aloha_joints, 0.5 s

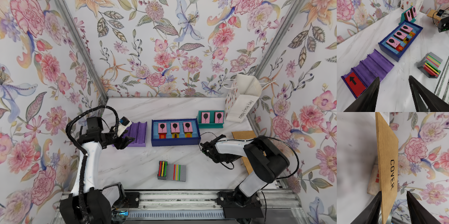R joints 33 95 41 -68 65 40, 213 -346 106, 29 -88 -36, 3 -37 93, 52. L joints 17 63 53 -53 44 53, 264 260 211, 52 -58 -63, -74 -67 0, 62. Camera -135 57 881, 64 0 -77, -1 -100 0
[0.288, 1.105, 0.926, -0.917, 0.773, 0.927, 0.66, 0.577, 1.656, 0.712, -1.192, 1.131, 0.698, 0.55]

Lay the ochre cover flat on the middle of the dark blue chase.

[0.288, 1.105, 0.926, -0.917, 0.773, 0.927, 0.66, 0.604, 1.692, 0.714, -1.175, 1.126, 0.721, 0.55]
